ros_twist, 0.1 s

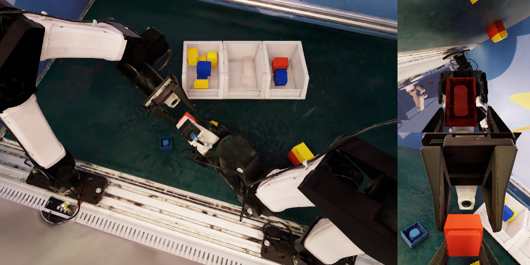R 201 22 110, 61 75 -26, 78 -48 41, 31. L 209 48 137, -36 -86 -36, 77 -49 41, 49. Camera -87 -78 699, 42 13 -90, 28 -96 -1

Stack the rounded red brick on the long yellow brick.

right_twist: {linear: {x: -0.006, y: 0.003, z: -0.003}, angular: {x: 0.00, y: 0.00, z: 0.00}}
right_gripper: {position: 0.000}
left_twist: {linear: {x: 0.011, y: 0.072, z: 0.081}, angular: {x: 0.03, y: 0.04, z: -0.10}}
left_gripper: {position: 0.050}
